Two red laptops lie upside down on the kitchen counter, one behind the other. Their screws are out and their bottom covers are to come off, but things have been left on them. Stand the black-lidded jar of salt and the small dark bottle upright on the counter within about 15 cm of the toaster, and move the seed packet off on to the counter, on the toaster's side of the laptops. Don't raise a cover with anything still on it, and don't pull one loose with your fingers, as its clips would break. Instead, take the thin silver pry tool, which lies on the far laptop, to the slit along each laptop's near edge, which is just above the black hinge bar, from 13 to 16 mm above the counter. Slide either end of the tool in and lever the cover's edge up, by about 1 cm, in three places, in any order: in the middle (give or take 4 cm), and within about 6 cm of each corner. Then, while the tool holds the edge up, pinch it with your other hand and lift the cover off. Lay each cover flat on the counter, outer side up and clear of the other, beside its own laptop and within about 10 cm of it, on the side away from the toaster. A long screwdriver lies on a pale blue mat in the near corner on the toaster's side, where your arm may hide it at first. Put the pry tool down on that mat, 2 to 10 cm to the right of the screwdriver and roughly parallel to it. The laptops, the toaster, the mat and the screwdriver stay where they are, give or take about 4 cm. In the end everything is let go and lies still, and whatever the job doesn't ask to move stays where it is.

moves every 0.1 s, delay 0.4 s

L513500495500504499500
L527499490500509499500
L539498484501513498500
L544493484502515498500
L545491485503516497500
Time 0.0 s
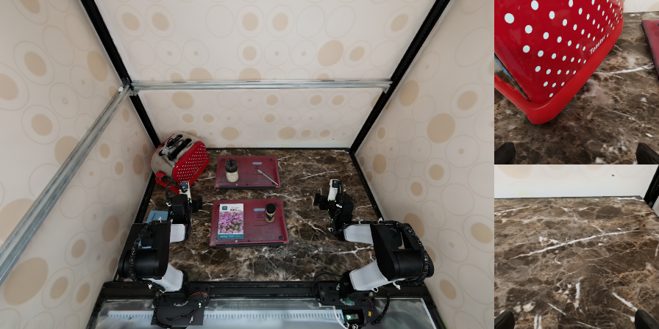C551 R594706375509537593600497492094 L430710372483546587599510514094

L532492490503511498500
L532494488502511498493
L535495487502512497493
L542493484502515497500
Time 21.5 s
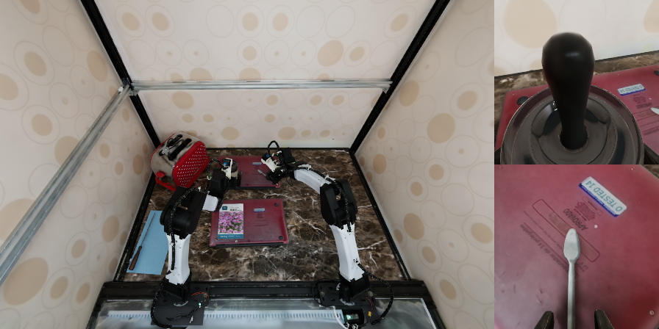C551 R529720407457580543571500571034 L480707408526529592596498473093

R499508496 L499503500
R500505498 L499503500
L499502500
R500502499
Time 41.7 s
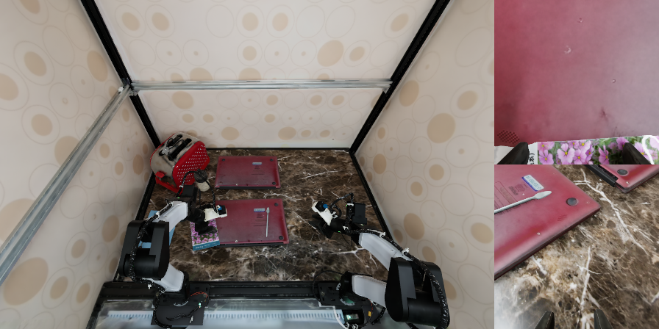C551 R570712343436559549561500580033 L462720342549586512520503402073

L476477482494506508500
L488474491498505504500
L494478496501504501500
L498486496501503500500
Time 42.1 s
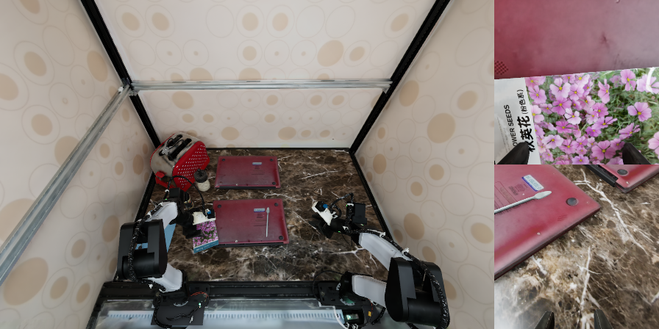C551 R570712343436559549561500580033 L448723338538592509520501402073

L499490497
L499490500
L499490501
L499490502
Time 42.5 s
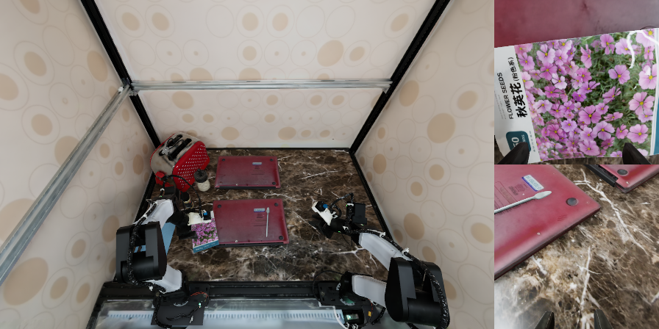C551 R570712343436559549561500580033 L444719336533594504517499401073

L499492502
L500496501
hold
hold
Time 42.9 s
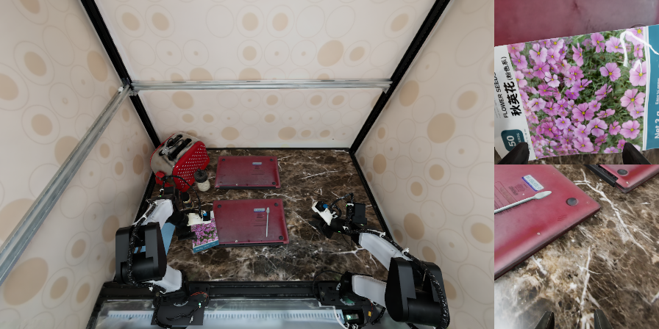C551 R570712343436559549561500580033 L444718334533594503515498401073

hold
hold
hold
hold
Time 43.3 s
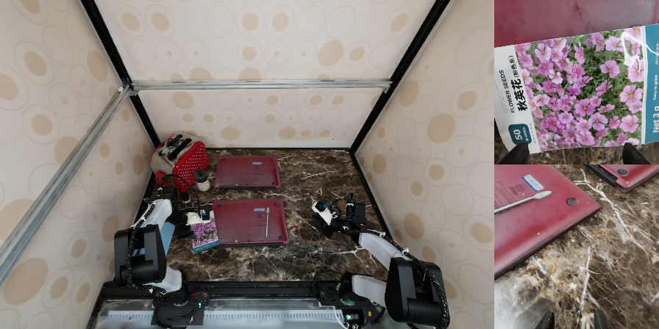C551 R570712343436559549561500580033 L443717335533594504515499401073

hold
L505500500500492502494
L509499500500485505494
L512499499500479508493
L512502497499475510500
L508504497498472511494
L505506498498469512500
L504505499498469513495
L503505500499468513500
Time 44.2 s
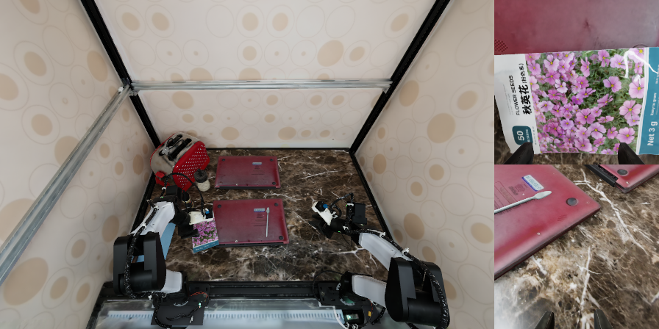C551 R570712343436559549561500580033 L447715335530595509525501403065

L502504500500468513495
L502504500500467514500
L502503500501467514494
L502502501501467514500
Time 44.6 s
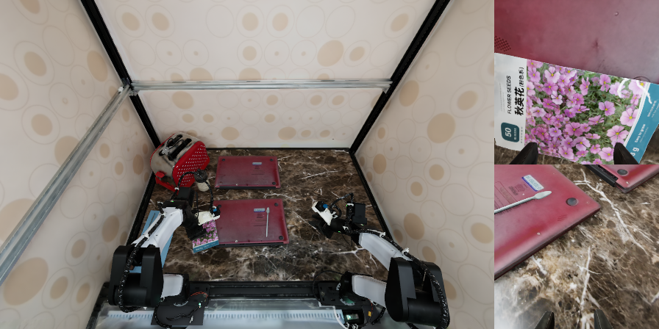C551 R570712343436559549561500580033 L451714333519597512547501412058

L501501502502467514495
L501500504502467514500
L501500504502468514495
L501499503502468515500
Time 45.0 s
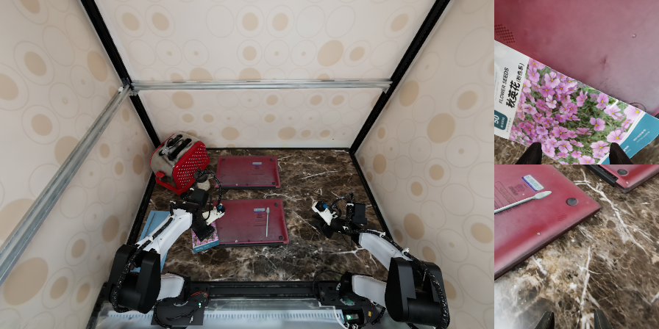C551 R570712343436559549561500580033 L456715332506599513567506426052

L502499502502468515495
L502499501503468516500
L501499500503469516494
L500499499503469516500
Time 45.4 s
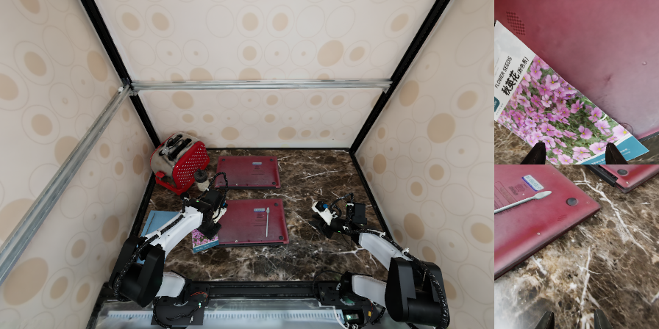C551 R570712343436559549561500580033 L459714331493599511583512446046

L499498499503470516495
L500498498503470517500
L500498497502471517495
L499499496502472517500
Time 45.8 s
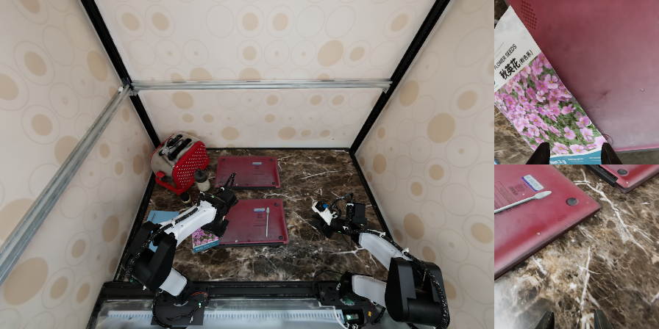C551 R570712343436559549561500580033 L464714331481598507593521470039

L496501496502475516500
L494503495502479516500
L492507496502485514500
L490509497502491512500
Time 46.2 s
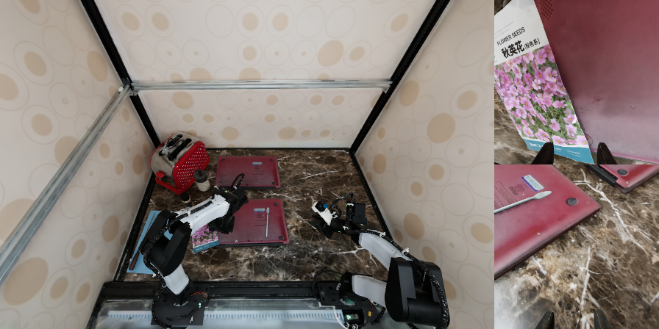C551 R570712343436559549561500580033 L467713331472596500596528492034

L489509498502495510500
L489509499502498509500
L489511500501500508500
L488514499501501508500
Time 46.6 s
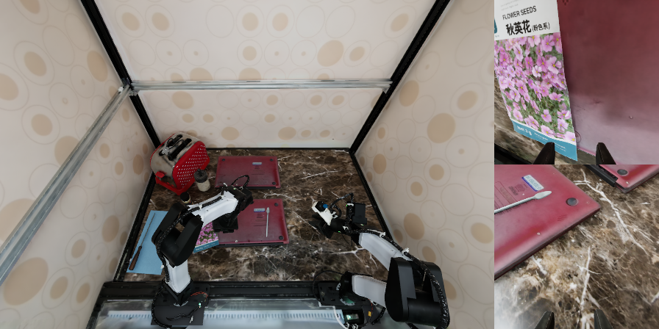C551 R570712343436559549561500580033 L470714330465593492592536513032

L488515499501501508500
L489513499501501508500
L490510501502501508500
L490507501502501508500
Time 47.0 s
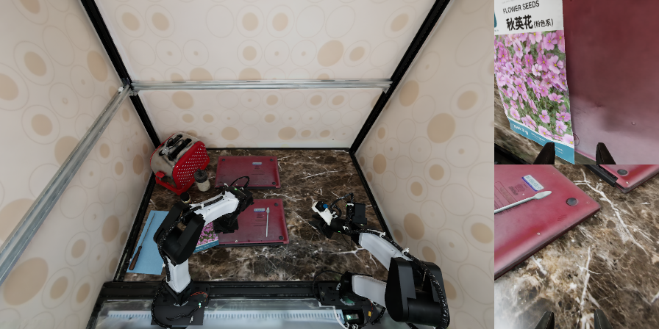C551 R570712343436559549561500580033 L469716330464593491591537517032

L489506500501501508500
L488506500501501508500
L489506500501501508500
L490505500501501507500
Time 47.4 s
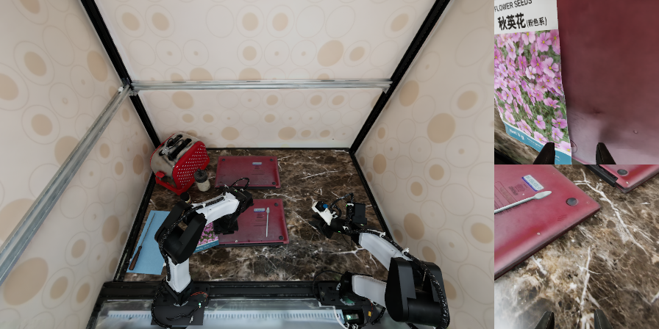C551 R570712343436559549561500580033 L469718330464593491591538517032

L493503501501501505500
L497501501502501503500
L498500501
hold
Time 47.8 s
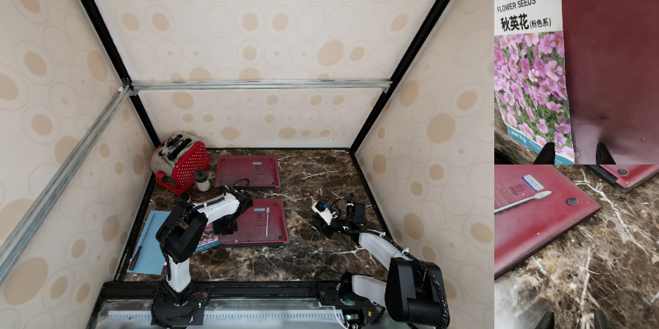C551 R570712343436559549561500580033 L468719329461592491590540517032

hold
hold
hold
L495501500
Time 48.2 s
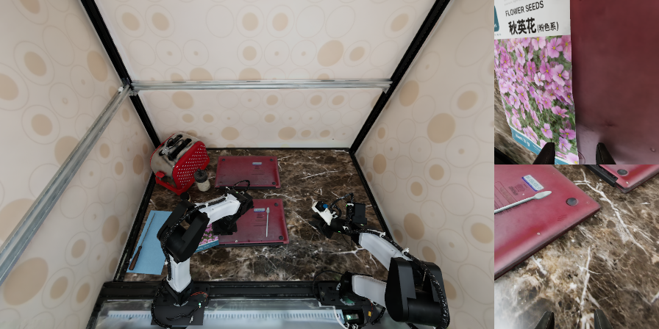C551 R570712343436559549561500580033 L467719330457590492588543517032

L491502500
L488502499
L485502499
L482502498
L478503498498500502500
L476503498497500503500
L473503497497500504500
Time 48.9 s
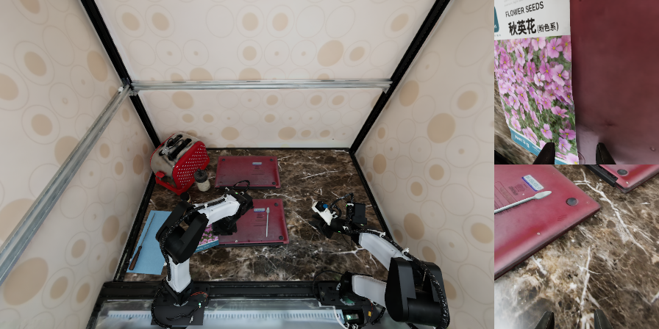C551 R570712343436559549561500579033 L467719330458591494589542517032

L472504497497500505500
L470504496497500506500
L468505496497500507500
L467506495496500508500
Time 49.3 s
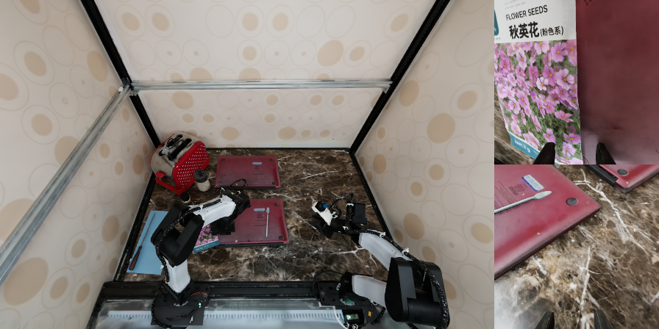C551 R570712343436559549561500579033 L465719330462592495591538518032

L465508494496500509500
L464509494496500510500
L462511493496500511500
L460513494496500512500
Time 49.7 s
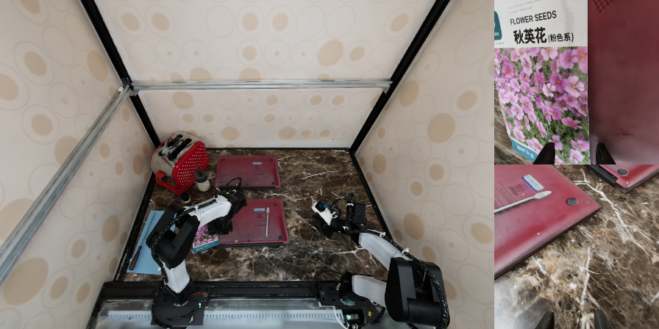C551 R570712343436559549561500579033 L464720330465594496592535518032

L457514494496500513500
L454514494496500514500
L450514494496499516500
L448514494496499517500
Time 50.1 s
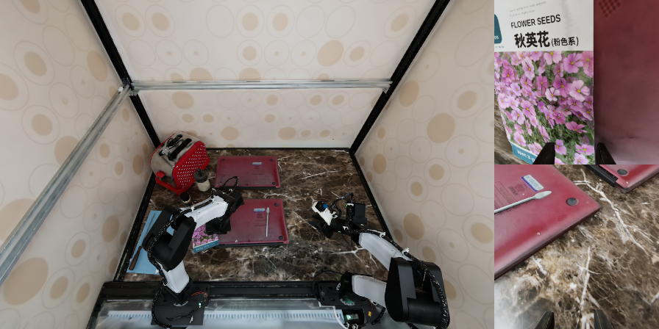C551 R570712343436559549561500579033 L463720331469595496593531518032

L445514493496499519500
L443514493496499521500
L440513493496499522500
L438513493496499524500
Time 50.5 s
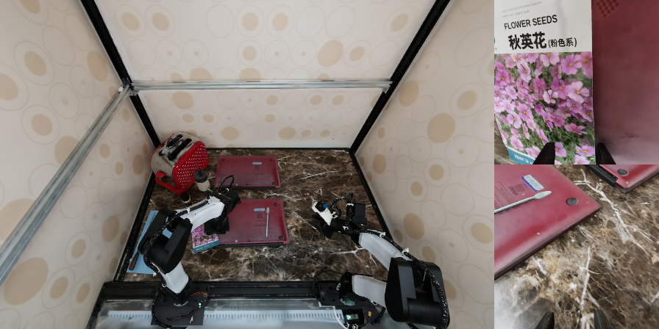C551 R570712343436559549561500579033 L462720331475597497595526517032

L438513492496499525500
L440513492496500525500
L442513491496500526500
L442513491496499526500
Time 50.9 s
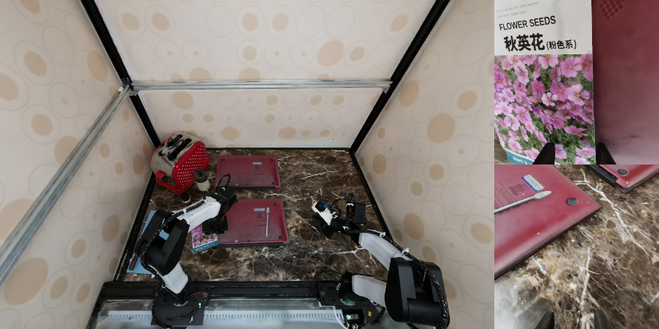C551 R570712343436559549561500579033 L462720331479598496596521517032

L442513491496499526500
L442513491496499526500
L442513491496498526500
L442513491495498526500
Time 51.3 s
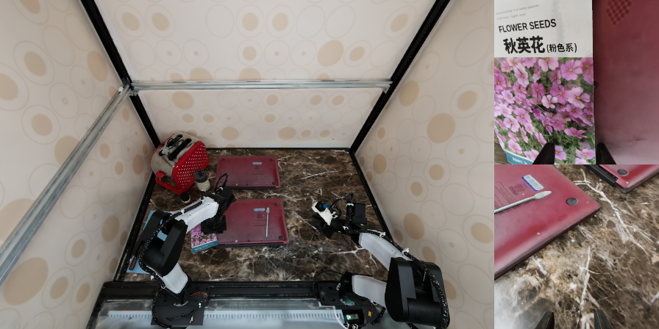C551 R570712343436559549561500579033 L461720331480598497597520517032

L442513491495498527500
L442513491496498527500
L443512491496498527500
L443511491496498526500
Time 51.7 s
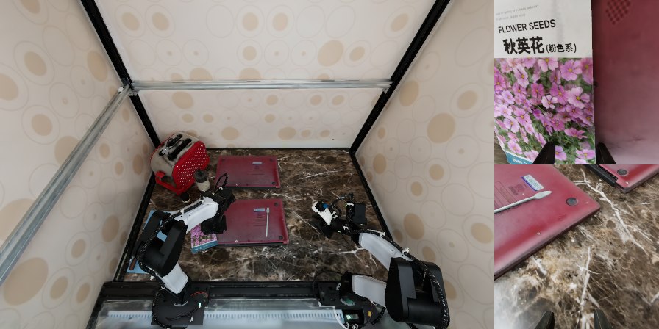C551 R570712343436559549561500579033 L461720331480598497597520516032

L442512491496498527500
L443512491496498527500
L500500500500500500500
hold
L502502499
L501502498
L500502499
L499502499
L499503499
L499503499
L499503499
L499501499498499503500
L498500499497499505500
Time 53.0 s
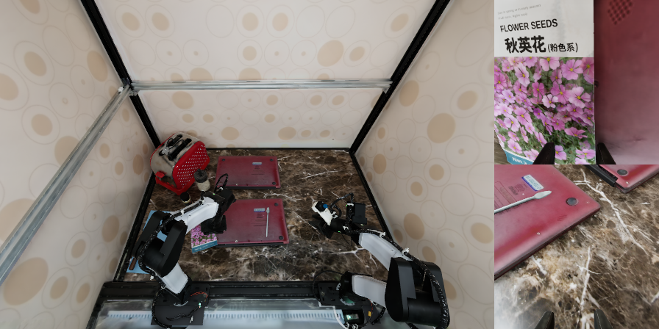C551 R570712343436559549561500579033 L461720331480598498596520517032

L497499498497499507500
L495498498497499508500
L492498498497499510500
L490498498496499512500
L490498498497499510500
L491498497498499508500
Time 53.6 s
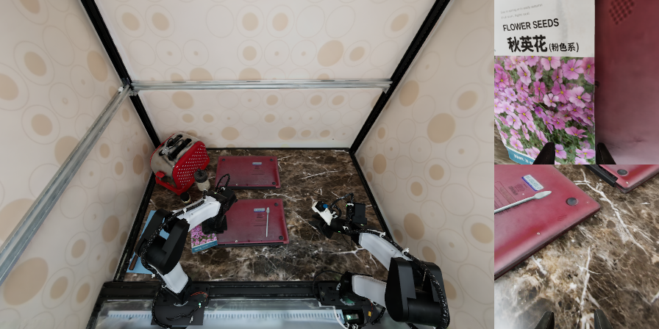C551 R570712343436559549561500579033 L461720331476597496595524518032

L491499497498499505500
L491499497498500505500
L491499497498500504500
L492499497498500504500
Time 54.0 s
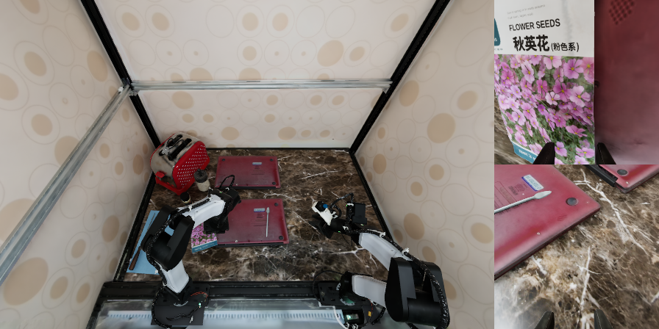C551 R570712343436559549561500579033 L461720331470595495594530517032

L492499497498500504500
L492499497498500504500
L494499497498500503500
L496499497
L498499497
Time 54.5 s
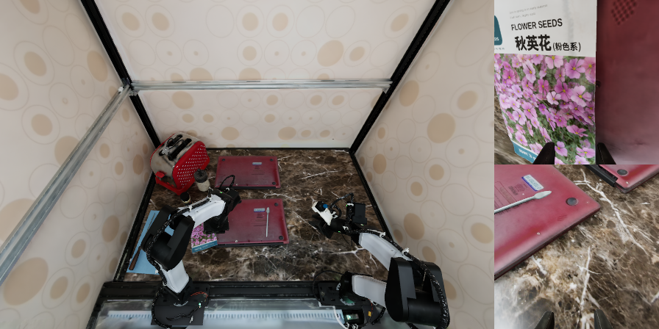C551 R570712343436559549561500579033 L461720331470595495593531518032

L500500498
L505500499499500497500
L508500502501500495500
L509500503501500495500
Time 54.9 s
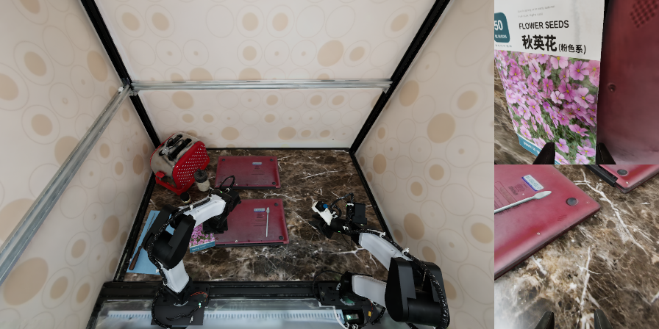C551 R570712343436559549561500579033 L459720331465593495592535517032

L509500503501500495500
L509497507502500494500
L509494511502501494500
L508494519503500492500
